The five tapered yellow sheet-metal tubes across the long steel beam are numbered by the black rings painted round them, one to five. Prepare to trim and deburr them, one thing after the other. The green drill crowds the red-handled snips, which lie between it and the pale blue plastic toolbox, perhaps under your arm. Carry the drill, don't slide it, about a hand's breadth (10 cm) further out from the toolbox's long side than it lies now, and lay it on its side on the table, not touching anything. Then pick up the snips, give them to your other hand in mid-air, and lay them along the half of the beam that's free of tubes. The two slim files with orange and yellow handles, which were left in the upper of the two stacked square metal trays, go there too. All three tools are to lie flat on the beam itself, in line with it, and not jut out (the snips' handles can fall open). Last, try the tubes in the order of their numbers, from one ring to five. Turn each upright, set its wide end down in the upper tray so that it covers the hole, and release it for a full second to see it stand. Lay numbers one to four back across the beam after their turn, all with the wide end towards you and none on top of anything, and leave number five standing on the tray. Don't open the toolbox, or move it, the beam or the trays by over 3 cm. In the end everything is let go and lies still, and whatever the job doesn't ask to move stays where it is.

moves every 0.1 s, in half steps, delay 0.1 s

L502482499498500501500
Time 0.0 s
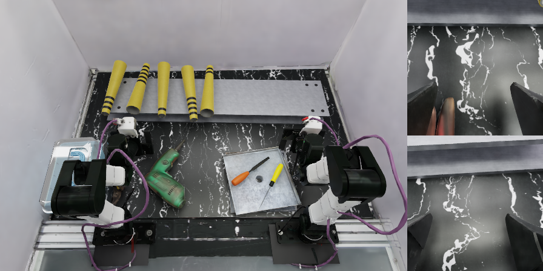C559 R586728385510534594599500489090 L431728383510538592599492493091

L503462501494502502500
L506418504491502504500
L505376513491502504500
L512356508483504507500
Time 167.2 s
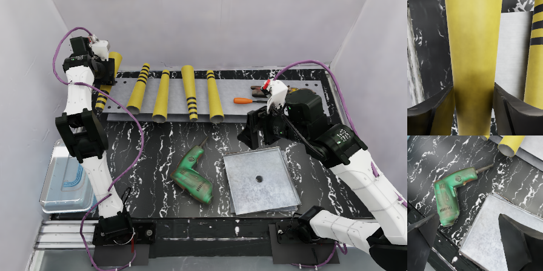C559 R526662350439551560577523559073 L400699433504575566600502491043

R501474502535516516500 L509350468524500496490
R501466508535520518500 L537372474521498489490
R500470511535522518500 L564400478516498481490
R499482503538522519500 L591424480510498472490
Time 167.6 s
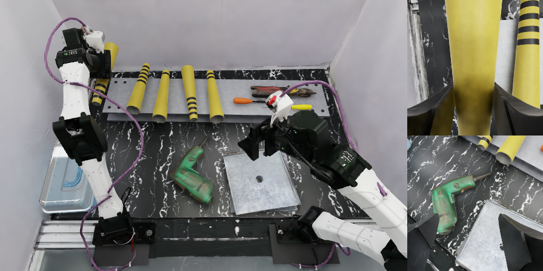C559 R527662346439540568578519559073 L401687431504571570600501493043

R504476505531520517500 L579434481510500476490
R509466511534522520500 L582430479509500475490
R510460513534524520500 L578430474508496473490
R507472506538524519500 L588432472507494469490
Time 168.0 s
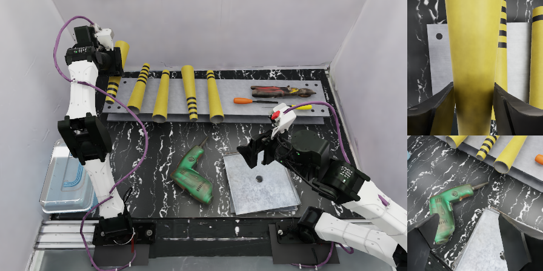C559 R526664343440528575580515558073 L413686431511571569599490494043

R509472505530520516500 L574436474507496475490
R512464512535522516500 L579436472506498474490
R516462517536524513500 L580438469506496472490
R514468514540526512500 L587440464503494466490
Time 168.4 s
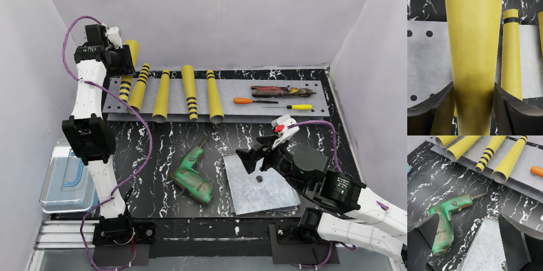C559 R526664341442515580581512557073 L425684430518571568598479497043

R513468510532520509500 L569440469505496474490
R513460516533522506500 L575434471506498472490
R515456522533524501500 L575432471506496472490
R513460521538524497500 L585432465504494468490
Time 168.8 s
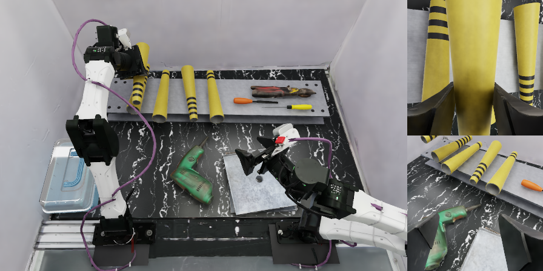C559 R526662341446503584584506554073 L437684428524571566595467501043

R511468515529520497500 L569434467506496474490
R511464517528520495500 L573432463504498472490
R509462518528520489500 L572430466505496470490
R505468517530522483500 L582432462501494467490
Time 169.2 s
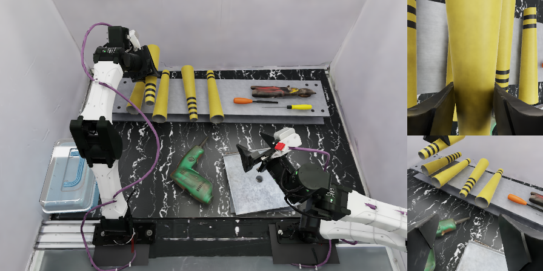C559 R527658342452492587587497548073 L448683424530572563590457505043

R504478514522518485500 L565436464504496472490
R505480513522518485500 L571432462503498471490
R510476513520520485500 L570430460502498469490
R509478511523520482500 L578430457500496468490
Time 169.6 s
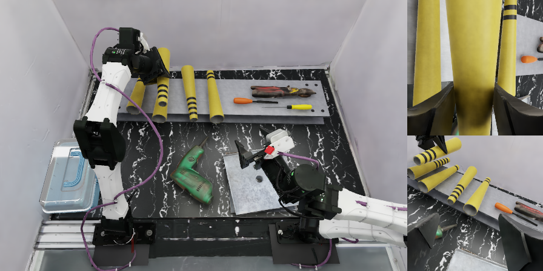C559 R526656344456487589589484542073 L459682421537572559585448511043

R508482508518516486500 L563434463504498472490
R511484506515516489500 L567432457501498471490
R510486504511514491500 L568432455499496470490
R509488505510514492500 L574430450495494467490
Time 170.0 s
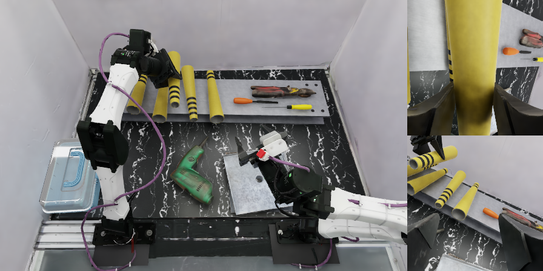C559 R526654345460483590590475535073 L470680416543571556579440516043

R506494504508510492500 L560434456499496472490
R505496502504508494500 L564434450497498471490
R505498502503506497500 L563434448496496469490
R504498500 L570432443493494468490
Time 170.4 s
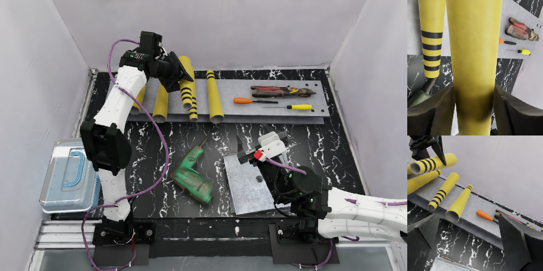C559 R526653346463481591590471531073 L480679411548571551572434524043

L556434451497498473490
L558432448495498472490
L558432446492496471490
L563434437489494468490
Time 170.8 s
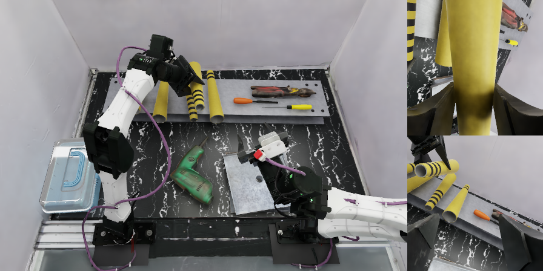C559 R527653346465481592591470529073 L490677405554571546565431531043

L573432425484496467490
L575430419484496466490
L568428424484496466490
L563434422480494467490
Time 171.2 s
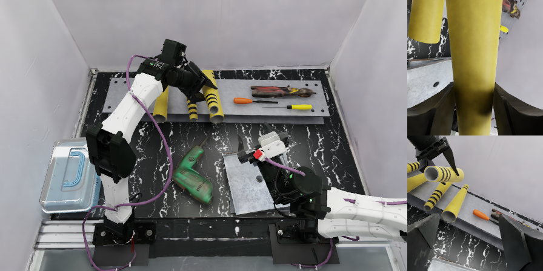C559 R527653346465481592591470528073 L502676396559570539557429541043

L559434422478494468490
L555436423478494468490
L550436423477496471490
L544436428480496472490
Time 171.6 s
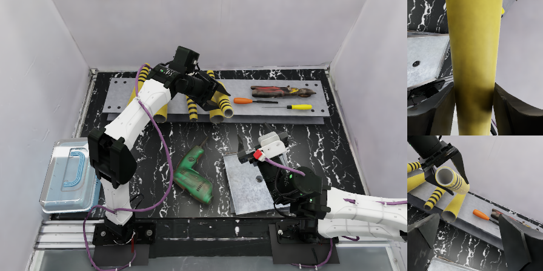C559 R527653346465481592591470528073 L513674384565569530548431555043

L535438438483496475490
L526442444486496478490
L516444455492498480490
L510446461494498481490
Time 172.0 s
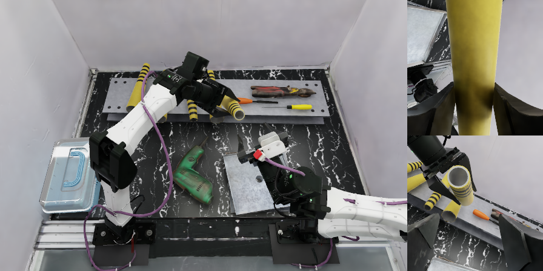C559 R527653346465481592591470528073 L519672378568569525542435563043

L507448465497500482490
L505448465498500484490
L507448465500502485490
L505448465500502485490
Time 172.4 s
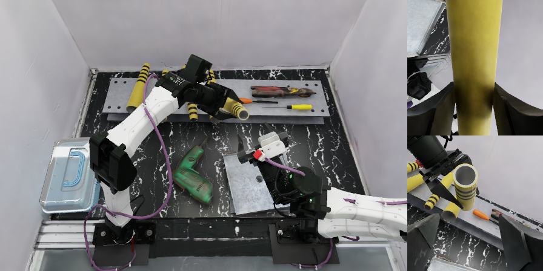C559 R527653346465481592591470528073 L521672375570568522539438568043

L503448464500502485490
L501450467500502485490
L499450470503504486490
L496452476505504487490
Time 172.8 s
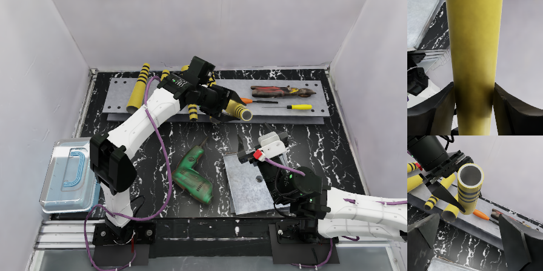C559 R527653346465481592591470528073 L523671373570568520538440570043

L493452479507504486490
L492452482508504488490
L492452482508504488490
L492452482508504488490
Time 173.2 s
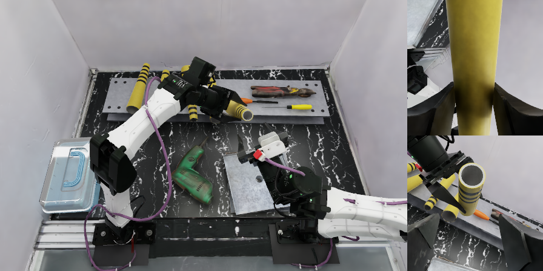C559 R527653346465481592591470528073 L523671372571568520537440571043

L493456483508504488490
L495466487507502491490
L498484496504502494490
L500502504
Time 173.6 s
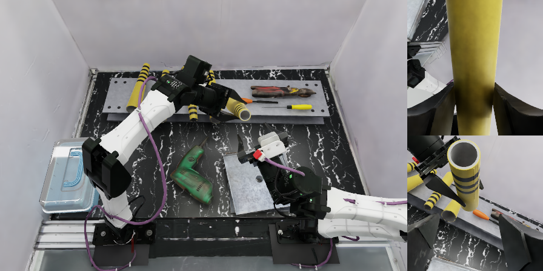C559 R527653346465481592591470529073 L522663369575562521535435567043

L503514507
L500516506
L501516508
L500516506
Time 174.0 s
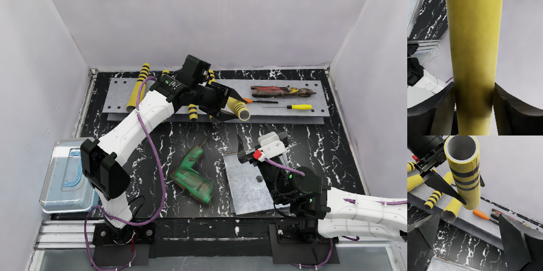C559 R527653346465481592591470529073 L522663369576562521535434567043

L500514506
L500514506
L500512506
L500510504
L501504502
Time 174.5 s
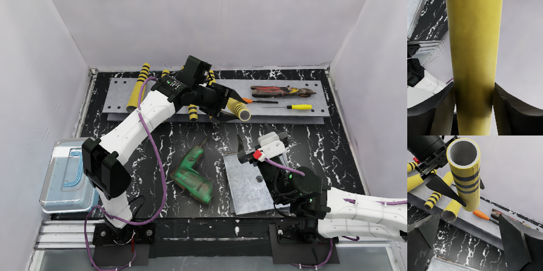C559 R527653346465481592591470529073 L523664369575563520535436568043

hold
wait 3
R488486522
R475470545
R467460557
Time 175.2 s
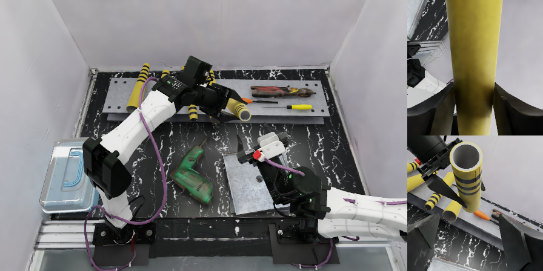C559 R527653346464481591591469529073 L523665369575563520535436568043

R466444559502500506500
R471448540503496507500
R484448528504496509500
R493450516505498511500
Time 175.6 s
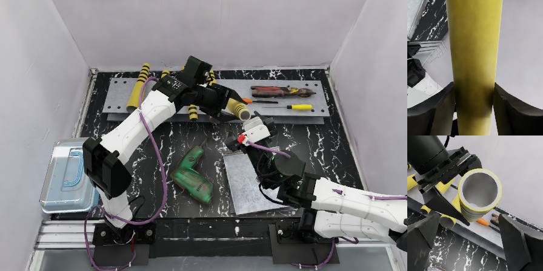C559 R521652355464484592589465529073 L523665369575563520535436568043

R499458509503500512500
R502466506502500510500
R507468506502502510500
R507466506503502512500
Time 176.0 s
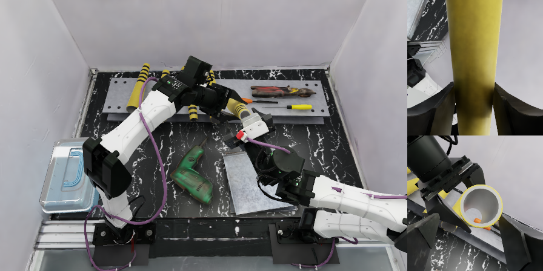C559 R519650356462484591589465530073 L523665369575563520536436568043

R509464505503504512500
R509468505505504511500
R505480502503502507500
R505492502502502504460
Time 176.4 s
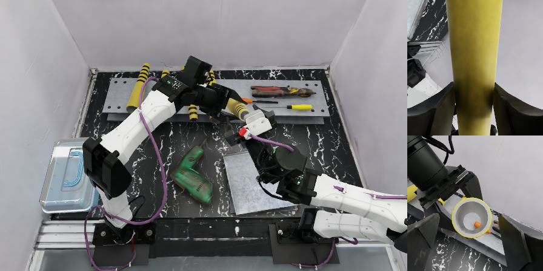C559 R520647356463482591590468530073 L523665370575563520536436568043

R503496503501502502460
R503496501501502502460
R500496500501500502464
R500496500501500502465
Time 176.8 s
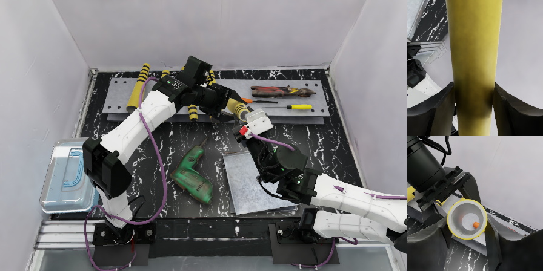C559 R520647357464482592590468529036 L523665370575563520536436568043

R500496500501500502465
hold
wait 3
L500498500500500500531
L500498500500500500531
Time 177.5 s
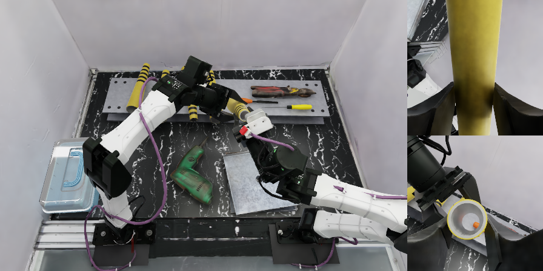C559 R520647357464482592590468529036 L523665370575563520536436568043

L500498500500500500529
R502496499 L500498500500500500505
R502496499
R502496499
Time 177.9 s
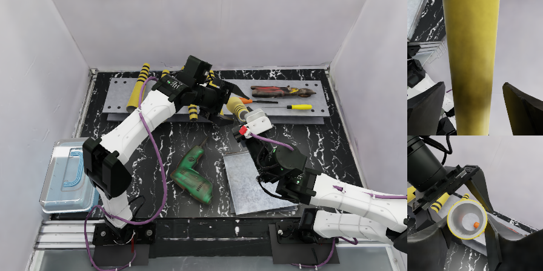C559 R520647357464481592590469529035 L523665370575563521535435568072

R502496499
L482498503
L464494508
L439488514
L415482520
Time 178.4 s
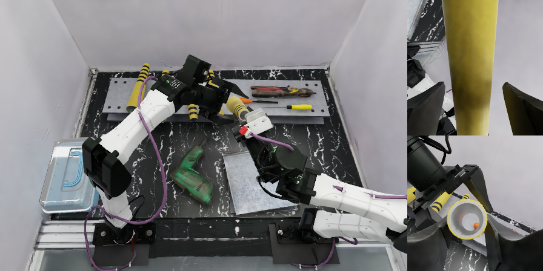C559 R520646357464481591591469529035 L521664371575562521535435567072

L406476513499502503500
R507504495495496498490 L420476496514510507500
R511508489490492496490 L441480477527518513500
R520516481477482492490 L469490463538522519500
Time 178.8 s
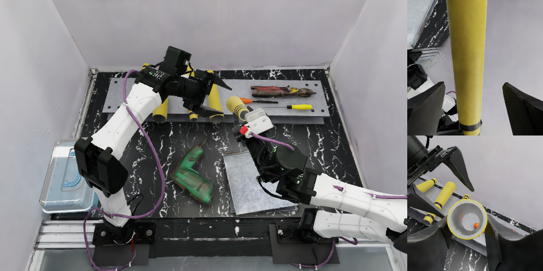C559 R521646357464481592591469529035 L509663377574563525535434566072

R525526472467472488490 L486498460543524521500
R525540466458466483490 L496508465547520524500
R521558461451460477490 L505518465547520526500
R513578458447458470490 L507524471548518528500
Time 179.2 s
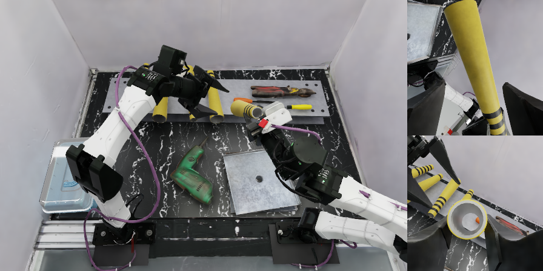C559 R527642354457489590588474539035 L507660373572563530545425548072

R510592455443456467490 L507520480550518527500
R512598452439456469490 L505516485552516526500
R517596447439456473490 L504512488554514525500
R525600444437460478490 L502510488555514527500
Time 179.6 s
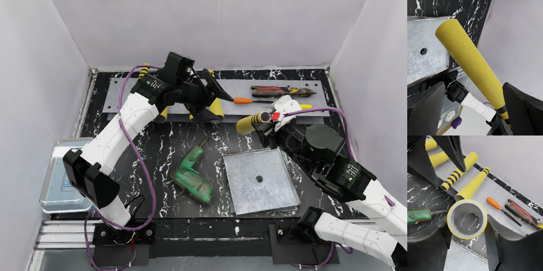C559 R532648351444513582578475557035 L509661370568563537557422526072

R529606440435464484490 L502506488556514526500
R530614447442476490490 L499504492551512524500
R527618454448488495490 L498506494549510523500
R521610463459496500490 L495506498541506520500
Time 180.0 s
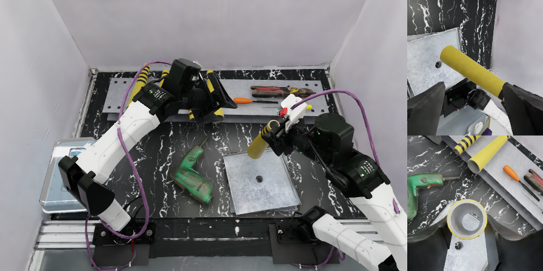C559 R540660347439537570572488568035 L511661366565559547567426501072

R517606473463502500490 L497504497543506521500
R517598484468506500490 L495502493549508523500
R508574488474504500490 L496498491552508526500
R502556490480500499490 L494492492556508526500
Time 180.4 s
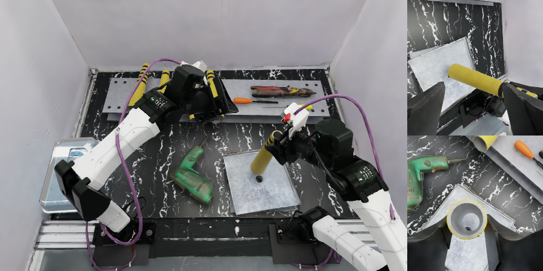C559 R543669345441543568574495567035 L511661365563556554572433486072

R498540490487498499490 L491488495556506526500
R497536493487498499490 L488488496556504526500
R497536493488498498490 L486488497556502526500
R497538493488498498490 L483486496557502528500
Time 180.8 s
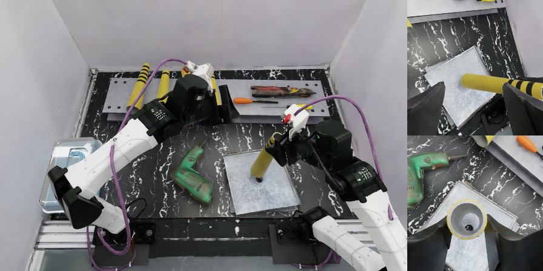C559 R544670344441544567574497567035 L511658362561548563577447466072

R500534494488498498490 L481482495557500528500
R498522494493498499490 L479478496557498528500
R498508496 L476476495555496529500
R499504498 L474476494555494529500
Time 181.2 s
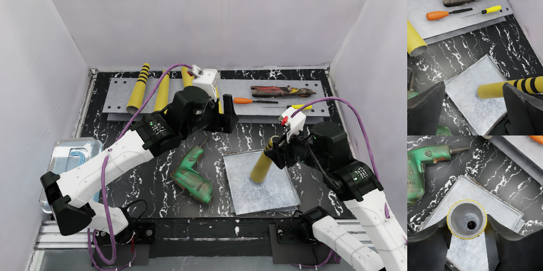C559 R544674344441548565574500568035 L510655359558538571581466452072

L478484498541492522500
L476488499536490520500
L477492501531490517500
L478496498527490517500
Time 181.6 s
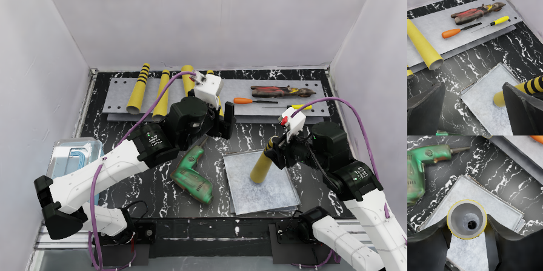C559 R543675344440548565574500568035 L508651358555529578583484447072

L479498496524492516500
L480496498523492514500
L479498496521492515500
L481500495521492513500
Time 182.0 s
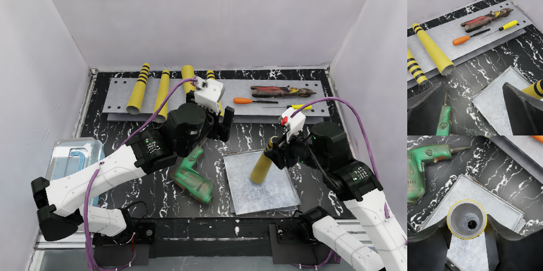C559 R543675344440548564574500568035 L506649357552523582585495447072

L486502497515492511500
L489508500510494509500
L490510502505494507500
L494514500504496505500
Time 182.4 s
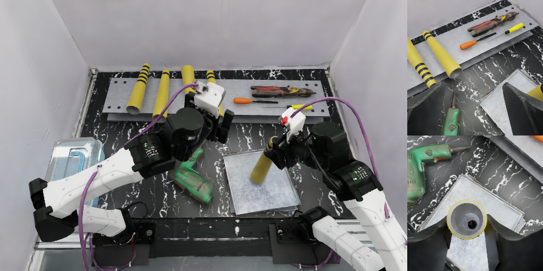C559 R543675344440548564574500568035 L505647356551519584585502448072

L494514500
L496514500
L496512500
L497506499
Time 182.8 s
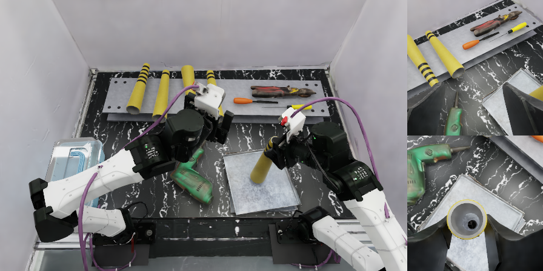C559 R543675344440548564574500568035 L504648356549519585586504449072

hold
hold
hold
hold
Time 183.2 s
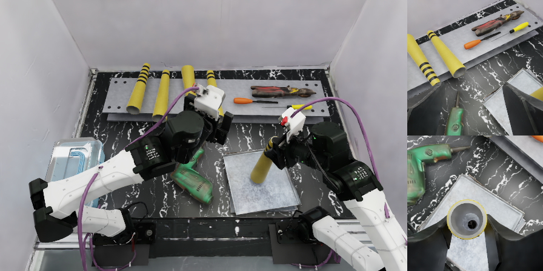C559 R543675344440548564574500568035 L504649356549519585586504450072

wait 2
R504502498
R507506497
R507512495
R508514494
R508512492
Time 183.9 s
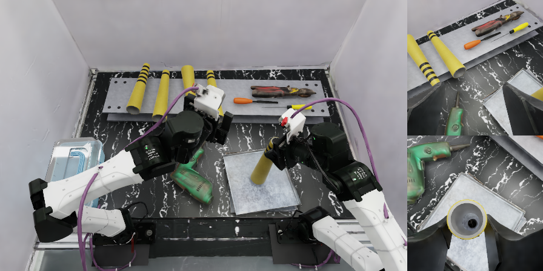C559 R544676343441549564574501567035 L504649356549519585586504450072

R507506495
R504506498
R501510502
R501508502
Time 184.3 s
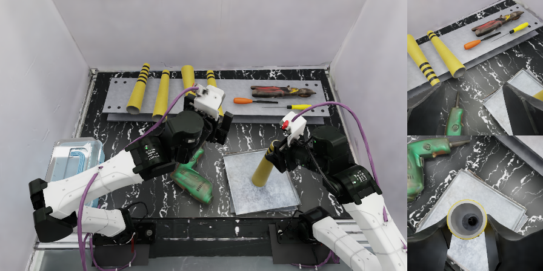C559 R545679342441549564574502567035 L504649356549519585586504450072

hold
hold
hold
R502498504
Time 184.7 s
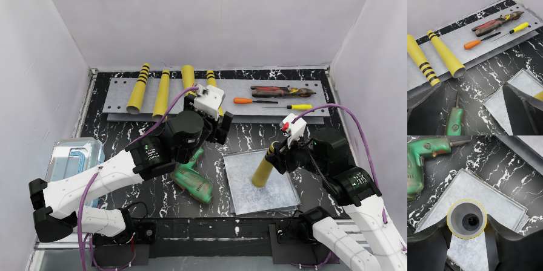C559 R545679342440548564574501568035 L504649356549519585586504450072

R502498504
hold
R499500503502500499514
hold
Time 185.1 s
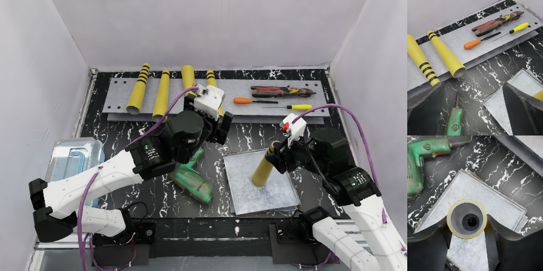C559 R545679342440548564573501568035 L504649356549519585586504450072

hold
R500500500500502500491
R502500499500502500489
R502502499497502499492
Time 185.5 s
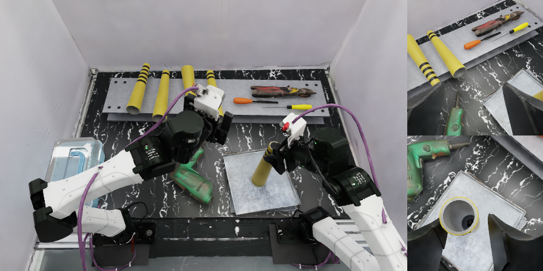C559 R545679343440547565573500568038 L504649356549519585586504450072

hold
hold
hold
R503500497500502500540
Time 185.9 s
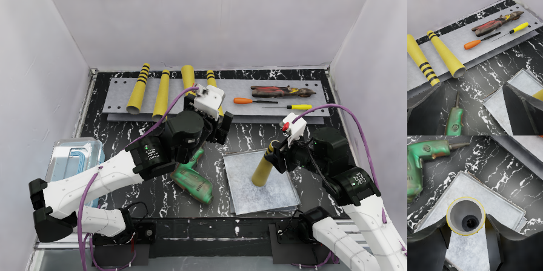C559 R545679343440547565573500568038 L504649356549519585586504450072

R501500497500502500540
R501500497498500501530
hold
hold
